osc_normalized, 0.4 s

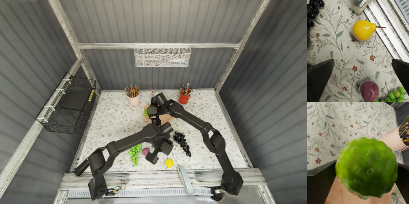R 425 75 171, 36 60 -71, 89 1 46, 70. L 170 14 126, -13 -23 -96, -83 56 -1, 86. Camera -69 56 898, 63 -1 -78, -3 -100 -1

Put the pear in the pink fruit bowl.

[0.000, 0.000, 0.000, 0.000, 0.000, 0.000, -0.11, -0.114, -0.196, -0.200, 0.004, 0.071, -0.452, -1.00]
